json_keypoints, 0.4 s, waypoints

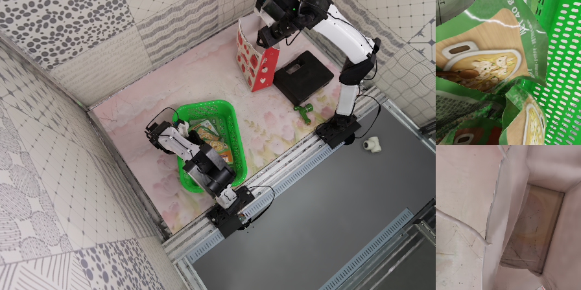R 396 -131 313, 50 1 -86, 1 -100 -1, 45. L 262 253 98, -14 -64 -75, -7 -75 65, 4. Camera -15 389 1033, 24 -19 -95, -59 -81 1
{"right": {"points": [335.6, -133.1, 416.8, 395.7, -98.9, 313.5, 396.1, -163.8, 312.6]}, "left": {"points": [279.3, 330.5, 188.7, 261.1, 244.4, 106.2, 262.7, 262.4, 90.6]}}

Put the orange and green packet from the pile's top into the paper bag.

{"right": {"points": [335.8, -133.1, 416.9, 395.7, -99.1, 313.4, 396.2, -163.7, 312.7]}, "left": {"points": [274.3, 340.6, 235.6, 264.4, 248.6, 158.6, 267.0, 262.4, 144.4]}}
